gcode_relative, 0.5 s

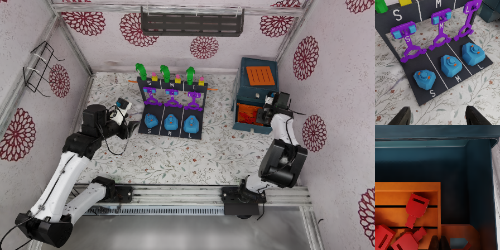R 356 -421 129, 50 -9 -86, -18 -98 0, 3. L 258 190 261, 67 -47 -57, -57 -82 -1, 61. Camera -150 -33 972, 48 -1 -88, 0 -100 2

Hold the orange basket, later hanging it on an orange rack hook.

T1 G91 G1 X5.0 Y-1.5 Z42.4 A0.6 B4.9 C0.2 S0.0
T2 G91 G1 X0.0 Y0.0 Z0.0 A0.0 B0.0 C0.0 S61.8
